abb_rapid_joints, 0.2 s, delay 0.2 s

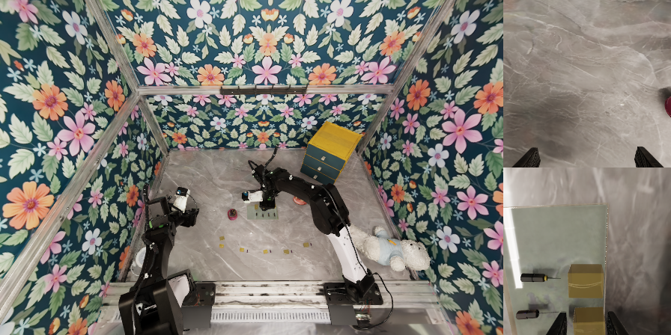R joints 39 134 108 -58 -7 -50, 359 9 22, -1 16 -99, 100 -2 -1, 30. L joints 18 60 30 -16 26 23, 295 329 125, 73 -20 -66, -26 -97 1, 70. Camera -113 62 906, 63 0 -78, 0 -100 -1
T_ROB_R: MoveAbsJ [38.9,134.0,108.3,-58.5,-7.0,-50.1], vmax, fine, tool0;
T_ROB_R: g_MoveTo 29.6;
T_ROB_L: MoveAbsJ [18.3,59.6,29.9,-16.1,26.1,22.9], vmax, fine, tool0;
T_ROB_L: g_MoveTo 69.8;

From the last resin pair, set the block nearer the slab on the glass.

T_ROB_R: MoveAbsJ [38.9,133.1,107.9,-58.3,-6.9,-50.0], vmax, fine, tool0;
T_ROB_R: g_MoveTo 29.5;
T_ROB_L: g_MoveTo 70.4;
